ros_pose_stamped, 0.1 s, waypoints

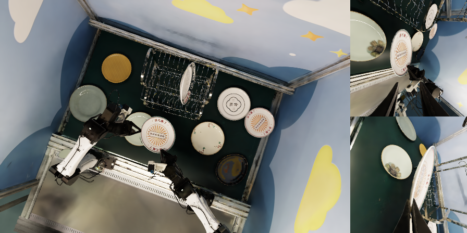R 178 -39 176, 50 67 -56, 72 5 69, 5. L 239 113 290, 10 -70 -70, 32 -65 69, 42. Camera 292 -72 1457, 7 3 -100, 34 -94 0
right_pose: {position: {x: 0.1784, y: -0.0394, z: 0.1760}, orientation: {x: 0.506, y: 0.723, z: 0.470, w: 0.014}}
right_gripper: {position: 0.0050}
left_pose: {position: {x: 0.2388, y: 0.1127, z: 0.2905}, orientation: {x: 0.907, y: 0.170, z: -0.018, w: 0.384}}
left_gripper: {position: 0.0420}

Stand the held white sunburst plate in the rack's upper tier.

right_pose: {position: {x: 0.1815, y: -0.0362, z: 0.1901}, orientation: {x: 0.501, y: 0.711, z: 0.493, w: 0.018}}
right_gripper: {position: 0.0000}
left_pose: {position: {x: 0.2342, y: 0.1188, z: 0.2781}, orientation: {x: 0.914, y: 0.183, z: -0.027, w: 0.361}}
left_gripper: {position: 0.0422}
